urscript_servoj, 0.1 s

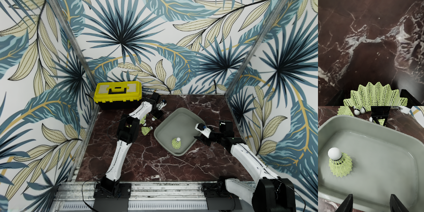R joints 1 65 36 -21 -39 -50, 286 -191 142, 48 65 -59, 86 -48 18, 49. L joints -24 144 123 -47 8 19, 514 51 18, 26 -28 -92, -71 -71 2, 69. Camera -88 63 897, 62 -2 -79, -1 -100 2
servoj([0.0222, 1.1402, 0.6359, -0.3630, -0.6781, -0.8754]) # right
rq_move(118) # right
servoj([-0.4225, 2.5176, 2.1537, -0.8266, 0.1466, 0.3363]) # left
rq_move(61) # left

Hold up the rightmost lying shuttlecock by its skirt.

rq_move(114) # right
servoj([-0.4281, 2.5160, 2.1608, -0.8159, 0.1411, 0.3332]) # left
rq_move(132) # left
